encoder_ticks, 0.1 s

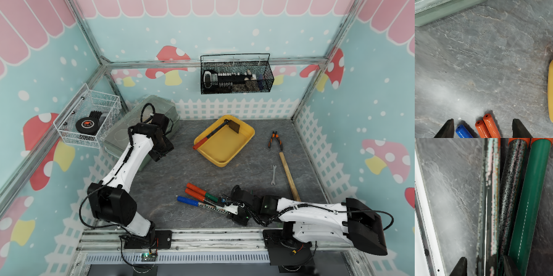R joints 66 65 28 -22 -5 -7, 97 -58 51, 14 49 -86, 96 -28 -1, 31. L joints -13 90 89 -73 -7 -52, 325 250 202, 26 5 -96, 64 -76 13, 53. Camera -122 42 882, 62 0 -78, -1 -100 0
2800,2790,2365,1796,1993,1971,31,1898,3076,3058,1212,1971,1453,53

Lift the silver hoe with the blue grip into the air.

2797,2819,2371,1789,1992,1980,31,1898,3076,3058,1212,1971,1453,53
